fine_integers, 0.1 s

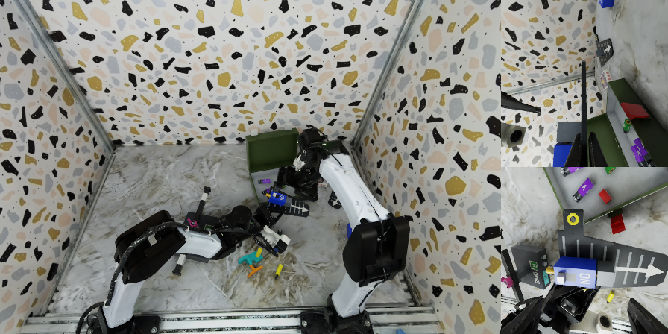R 335 -186 207, 13 34 -93, -21 -91 -37, 84. L 313 -168 134, 51 -84 -17, 6 23 -97, 5. Camera -119 -55 884, 64 -2 -77, -3 -100 0
33506,-18628,20714,-27535,3285,-1329,8403,31266,-16820,13392,-3950,20696,-16629,484

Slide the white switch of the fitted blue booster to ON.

34147,-18155,18863,-27582,3358,-863,8436,31343,-16802,13120,-3991,20794,-16547,0
